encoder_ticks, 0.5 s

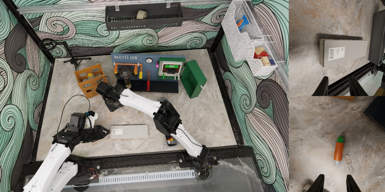R joints 55 136 124 -62 6 23, 319 116 83, 25 16 -96, 51 -86 -1, 33. L joints -17 46 27 -44 31 -31, 156 167 97, 23 -60 -76, 2 -78 63, 35. Camera -103 -26 992, 46 -2 -89, -7 -100 -1
2669,3599,3461,1342,2118,2311,33,1860,2572,2355,1553,2398,1700,35

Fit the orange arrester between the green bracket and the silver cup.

2662,3685,3581,1308,2142,2368,34,1859,2572,2355,1553,2398,1700,34
